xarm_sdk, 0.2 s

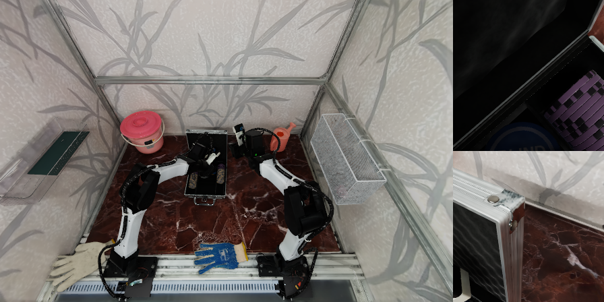R 485 -121 212, 78 43 -45, 48 -88 -1, 57. L 469 3 34, 47 -40 -79, -69 -72 -4, 50. Camera -123 -73 886, 64 -1 -77, -1 -100 0
right.set_servo_cartesian([485.0, -121.5, 211.6, -179.0, -63.3, 27.5])
right.set_gripper_position(512)
left.set_servo_cartesian([468.7, 3.2, 34.4, -176.9, -37.8, -45.7])
left.set_gripper_position(453)

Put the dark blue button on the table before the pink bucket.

right.set_servo_cartesian([484.9, -121.5, 211.6, -179.0, -63.3, 27.5])
right.set_gripper_position(509)
left.set_servo_cartesian([470.9, 4.0, 33.6, -177.0, -38.0, -45.2])
left.set_gripper_position(464)
